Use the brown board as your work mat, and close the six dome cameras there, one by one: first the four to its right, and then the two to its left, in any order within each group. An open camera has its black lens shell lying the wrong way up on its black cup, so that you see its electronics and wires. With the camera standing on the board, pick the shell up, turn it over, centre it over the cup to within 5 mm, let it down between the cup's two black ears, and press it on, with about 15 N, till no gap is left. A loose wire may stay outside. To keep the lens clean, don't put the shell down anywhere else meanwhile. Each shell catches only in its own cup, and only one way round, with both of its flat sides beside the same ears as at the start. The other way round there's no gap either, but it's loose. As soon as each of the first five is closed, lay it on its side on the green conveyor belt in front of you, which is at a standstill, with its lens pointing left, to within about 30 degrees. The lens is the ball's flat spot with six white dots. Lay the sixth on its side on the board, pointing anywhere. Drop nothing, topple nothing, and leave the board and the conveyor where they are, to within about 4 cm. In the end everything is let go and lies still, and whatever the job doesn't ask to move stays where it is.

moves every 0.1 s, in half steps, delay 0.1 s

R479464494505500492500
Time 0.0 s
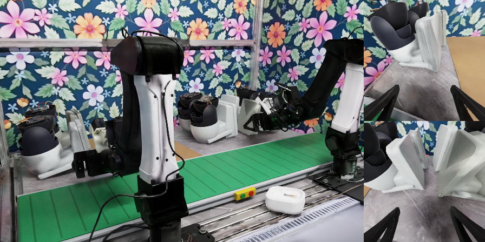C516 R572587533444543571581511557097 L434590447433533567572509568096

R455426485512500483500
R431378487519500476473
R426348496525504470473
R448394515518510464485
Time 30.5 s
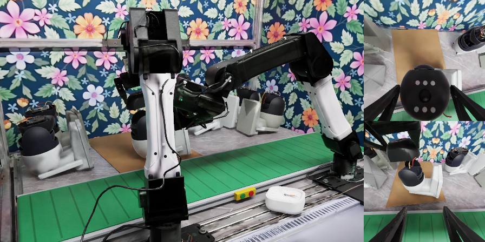C516 R500562464462542582588491546070 L464551492492579560590480539092

R522486522514512499500 L500516502
R514486520512508501500 L500516500
R510488517512506499500 L500516500
R508488517512506499500 L498516500
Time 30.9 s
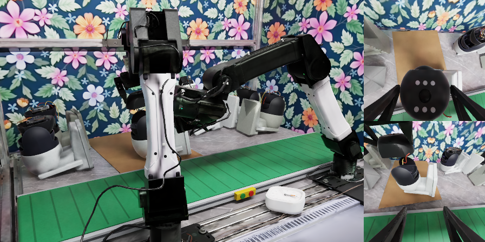C516 R503563465466541585590489542070 L464551492491579561590481539092

R508490515510504499500 L500510500
R505494513506504501500 L500504498
R503498508
R502502504 L500498496
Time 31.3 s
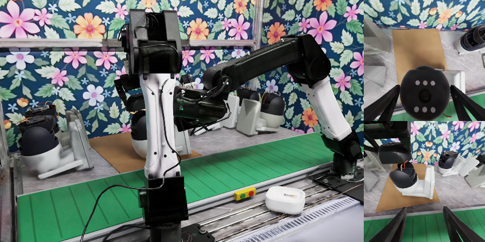C516 R504561466467537587591487540070 L464553493491580559590482539092

hold
R500504500
R500504500
R500504500
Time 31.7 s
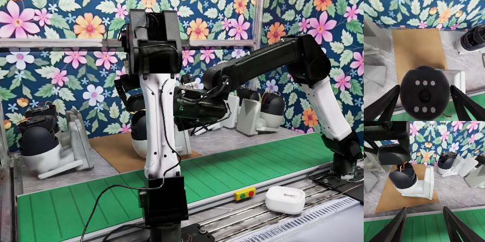C516 R504561466467537587591487540070 L464553493491580559590482539092

R500504500
R500504500 L500496500
L500496500
L500496500
L500496500
R500504500 L504510500
L508524501502498504490
L508524501
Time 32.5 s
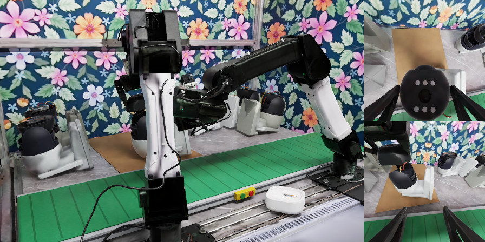C516 R504561466467537587591487540070 L464554492491581558590482539092

L506512501
L500490504508498503490
L495484506510498503490
L496486504508498501490
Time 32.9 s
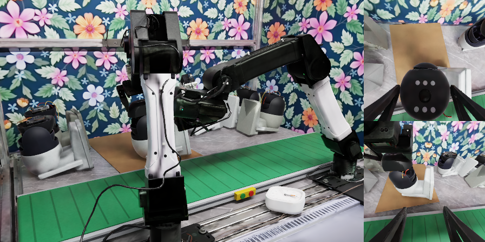C516 R504561466467537587591487540070 L466558492490582556591484539092

L498488502508498501490
L498488500506498501490
L498488500
L500502502
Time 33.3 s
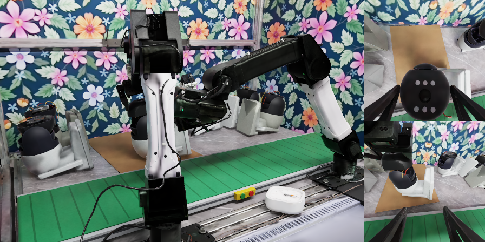C516 R504561466467537587591487540070 L466558492490581558591483539092

L502520502
L504524500
L502516502
L502504504
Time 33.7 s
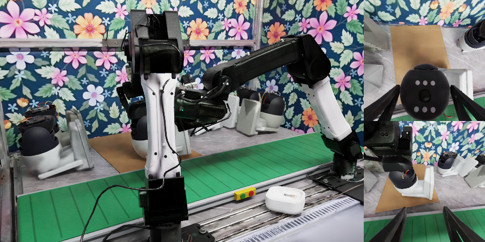C516 R504561466467537587591487540070 L465559492489580559590483539092

L502502504
L502502502
L502504502
L502504500
L502504500
L502502502
L502502500
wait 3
L502516500
L504526502
L506536503
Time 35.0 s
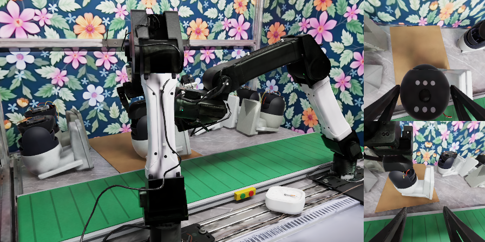C516 R504561466467537587591487540070 L466560492489580559590483539092

L506540501
L504528502
L502516502
L500508502
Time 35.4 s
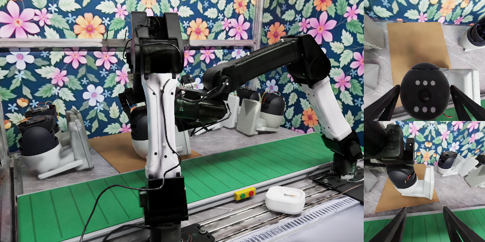C516 R504561466467537587591487540070 L467564492490580559590483539092

L500508500
L500508500
L500508500
L508544483486500497490
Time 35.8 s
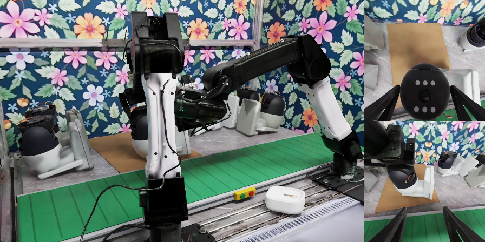C516 R504561466467537587591487540070 L467564493489580559590483539092

L516578467473502493490
L526606444459502490490
L534630425445504484490
L541652402432506479490
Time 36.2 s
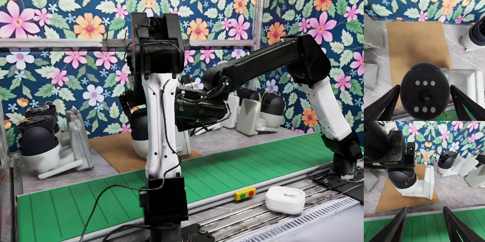C516 R504561466467537587591487540070 L467566492489580559590483540092

L549672380420506475490
L553684365412506475490
L558698349402506472490
L562702336399508469490
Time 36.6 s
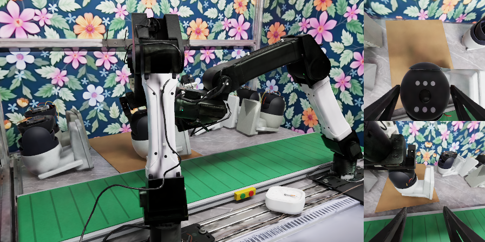C516 R504561466467537587591487540070 L467567492489581558590484540092

L565712322391508468490
L568718312385508466490
L571724302381508465490
L559686343404506472490
L542644384428506478490
L529606421447504484490
L517572456469502491490
L506516485488500497490
L497462512510498503490
L499460512510498503490
L499460514510500503490
L501472508506500501490
L504484502502500498490
L504484502
L504484502
L504484502
L504484502
L504484502
L504484502
L504484502
L504486504
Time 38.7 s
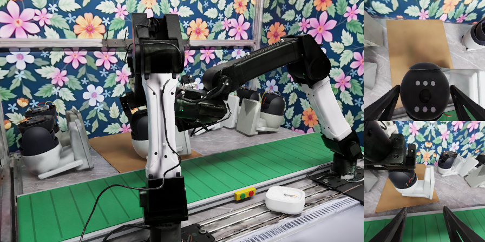C516 R504561466467537587591487540070 L467567492489581558590484541091

L502486504
L500488504
L498490504
L498490504
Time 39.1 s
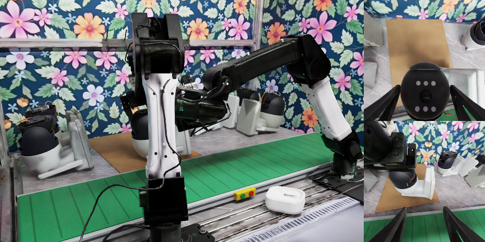C516 R504561466467537587591487540070 L468567492489581558590484540090

L498490504
L498490504
L498490504
L498490504
L498490504
L500492504
L500492504
L500492504
L498492504
L498494504
L500494504
L500494504
L500494504
L498496504
L498496504
L498496504
L498496504
L498496502
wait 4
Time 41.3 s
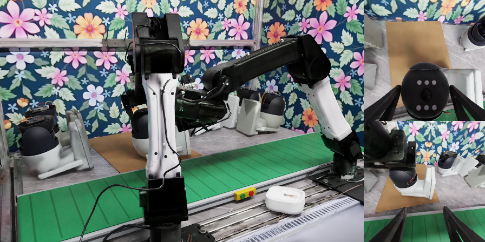C516 R504561466467537587591487540070 L468566493489580559590483540089

hold
L501530490490500499490
R498500500 L502560478482502496490
L513590457467504490490
L523622438453504487490
L526638424445504486490
L532654411437506483490
L519622434451504487490
L509592455467502492490
L501556476482500496490
L494520497498500502490
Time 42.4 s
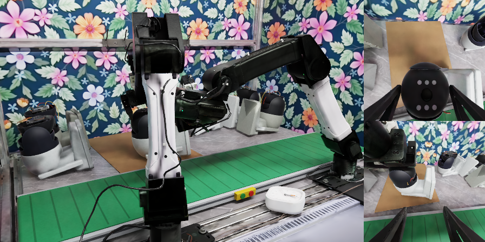C516 R504562466467537587591487540070 L468566493489580559590483540088

L494522497496500500514
L496524498496500500507
L496494485494500499507
L495478467486500499500
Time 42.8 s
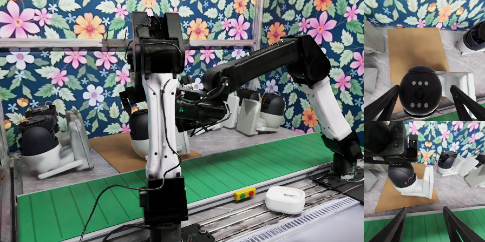C516 R504562466467537587591487540070 L467562495488576564591482538095

L487456434486502501500
L480450401483502504500
R496506522502502498500 L469470360481504508500
R491514545504504496500 L460488343481506512500
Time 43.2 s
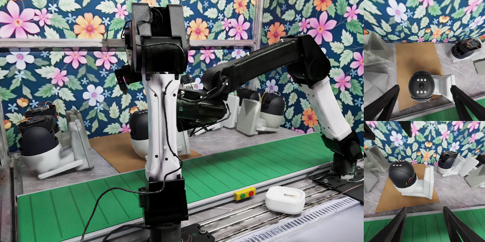C516 R504561466467537587591487540070 L464540491484566573591482536096

R485522569504508496500 L456520330478510514500
R484530579506508497500 L455548332476512514500
R480532576506508497500 L459562351475514511500
R478534572506506497500 L468562368477516510500
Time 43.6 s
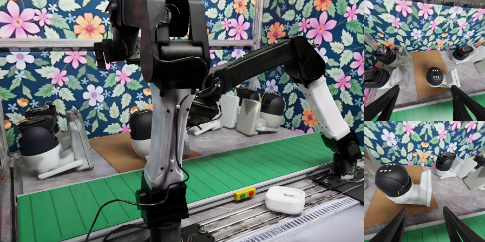C516 R502564478473536589593485534070 L454522465474553581593492536096

R475532570504504498500 L480568403477518506500
R474532572 L491580431476518499500
R475532570 L503598468471518489500
R471534567 L505610490468514481500
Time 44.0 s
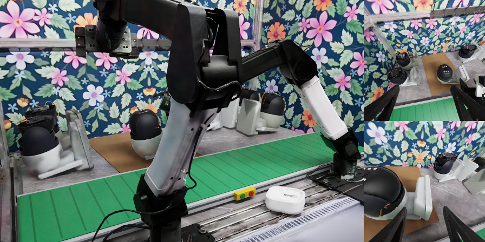C516 R499568491478535591594482530070 L449514448468543584594505534096

R472530553500494502500 L506616503467510474500
R471526543500494504500 L504616502467506472500
R478518520500494504500 L500616502467504472500
R483512504500494504500 L500616502467502472500
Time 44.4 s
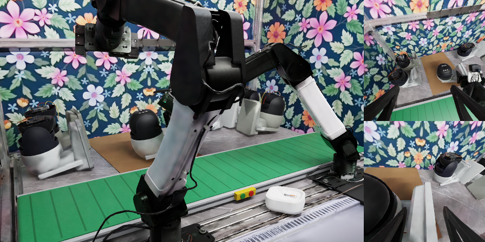C516 R497572501479534591594481529070 L449514448471543585595507530096

R488508495500494504500 L498604500470500475500
R493508493500496504500 L502572496478500480500
R495508493498496504500 L505532492489500489500
R497508494 L505508494
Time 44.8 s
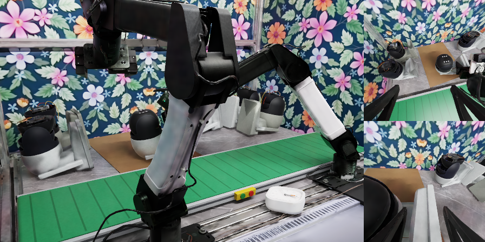C516 R496572502477534591593481530070 L449528448476556579596500529096

R496508496 L502502496
R496502496 L502498500
R498498498
hold
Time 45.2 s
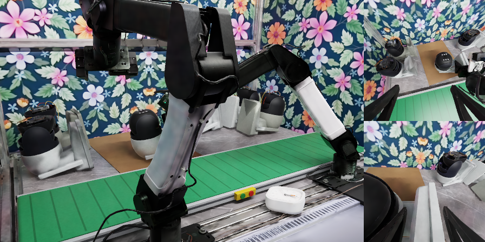C516 R495573502476534591593482531070 L450529448478558578596499528096

hold
R500496500
R500494500
R500494500
R500494500
R500494500
R500496500
R500494500500500500460
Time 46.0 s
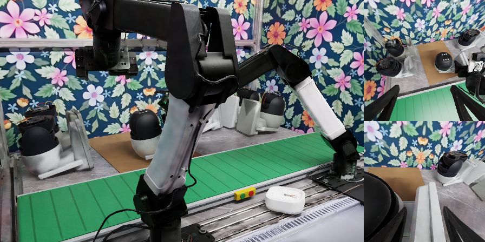C516 R495574501476534591593482532070 L450529448478558578596499528096

R500494500500500500460
R500496500500500500460
R502494502502500500460
R502494502502500500460
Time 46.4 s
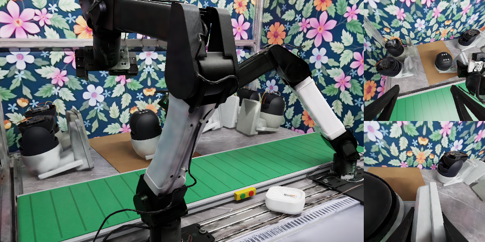C516 R495574501476535591593482532041 L450529448478558578596499528096

R502496500502500500460
R502496500
R502494500
R502496502
R502496500
R502496500
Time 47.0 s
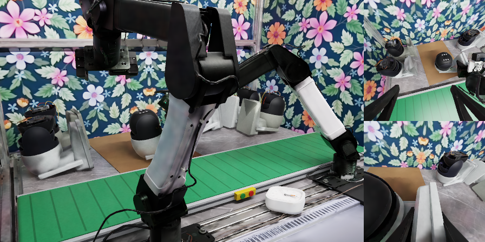C516 R495574501475534591593482532041 L450528448477558578596499528096

R502496500
R502496502
R502496502
R502496500
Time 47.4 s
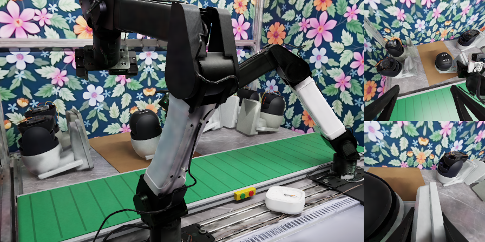C516 R495574501475534591593482532041 L449528448477558579596499528096

R500474502501504508490
R498452504504506515490
R497428506504506517490
R497404506504506517490
R513368511499502508490
R524338517492498501490
R561322529481486490490
R590318542474480481490
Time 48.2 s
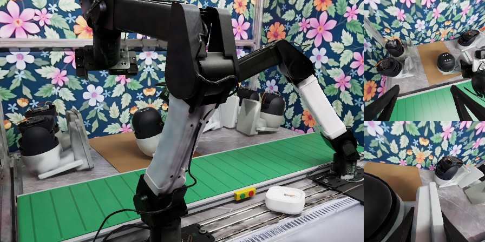C516 R498566501477540589589472536041 L449528448477558579596499528096

R627346550469472469490
R642384549468466456490
R649432538467458448490
R650470528466452442490
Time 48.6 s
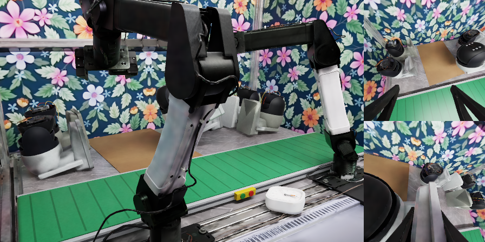C516 R519543511477556579578462550041 L449528448477558578596499528096

R653498520464448440490
R651506518462444440490
R651512514462442444490
R650516510462440446490
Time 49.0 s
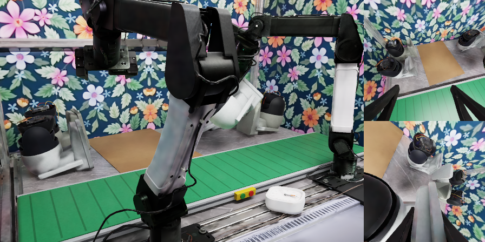C516 R548542519487576564551450570041 L449528448477558578596499529096

R650528504462438446490
R647538499460436445490
R645550495456434445490
R646558491453432447490
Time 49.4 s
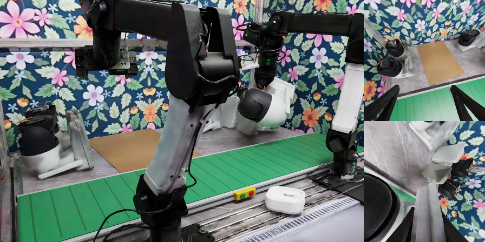C516 R577546523500588547519454587041 L449528448477558578596499529096

R642568485451432447490
R639574479449432448490
R632586472447432448490
R626592469445434450490
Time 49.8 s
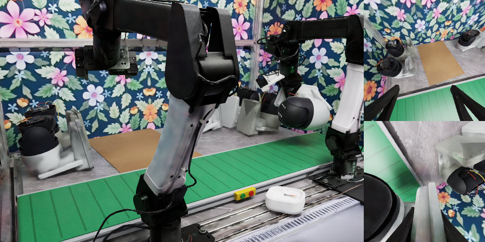C516 R603557524516594529486473595041 L449528448477558578596499529096

R602596467450440457490
R584592471456448461490
R546578481470462475490
R521568490479476486490
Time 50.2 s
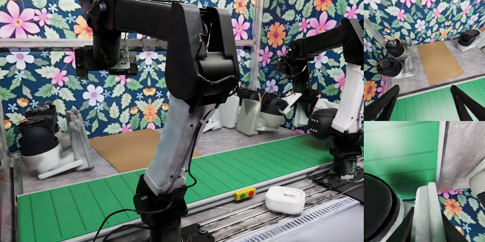C516 R618573520529595515460498592041 L449528448477558578596499529096

R510542497487488493490
R508522497489494493490
R511510493489496493490
R512508485487498493490
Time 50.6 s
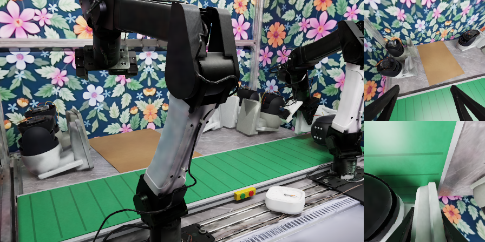C516 R619579521529594516453499588041 L449528448477558578596499529096

R514508481485500492490
R514510479483500492490
R514508479483500492490
R512504481487500493490
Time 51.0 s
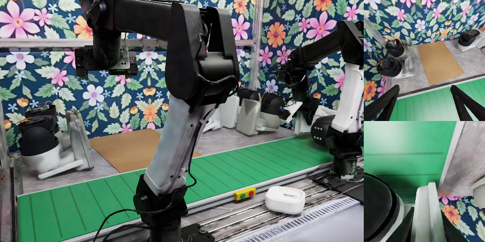C516 R619580521529594514453501588041 L449528448477558578596499529096

R507508487492500495490
R505514494
R502522498
R502532498
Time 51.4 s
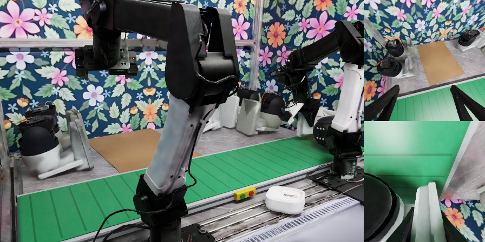C516 R620581519531594510453506588041 L449528448477558578596499529096

R502526502
R500516504
R499506508504500500530
R499506506502500500530
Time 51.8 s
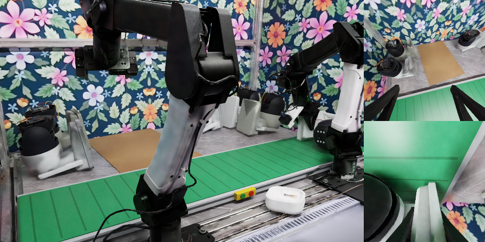C516 R620584519532594509453507588042 L449528448477558578596499529096

R500506502502500500527
R492510501
R490510501501502506500
R490510501501502506500
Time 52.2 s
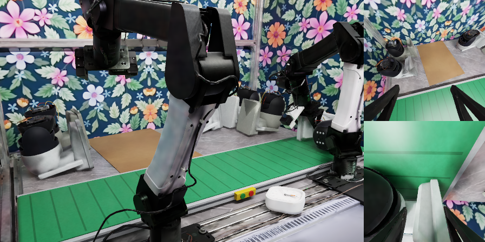C516 R622583519535593510452508588070 L449528448477558578596499529096

R490508503501502506500
R490506503501502506500
R492506501
R494504499
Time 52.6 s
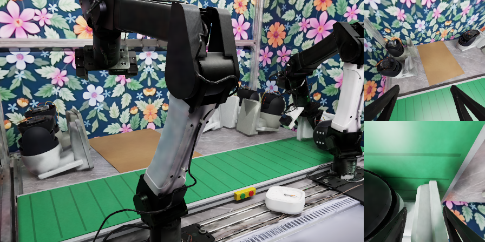C516 R621584519533594511452507588070 L449528448477558578596499529096

R496502500
hold
hold
hold
